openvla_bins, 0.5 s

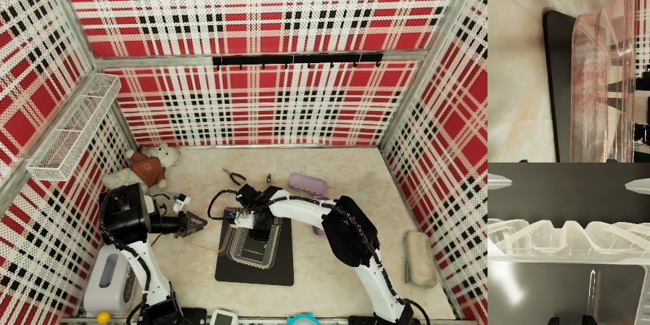R 53 261 938, -7 64 76, 25 -73 64, 16. L -152 226 940, 92 11 39, 38 -53 -76, 47. Camera 899, -3 -66 -75

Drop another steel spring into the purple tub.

128 128 128 127 128 128 0 128 128 128 128 128 128 129
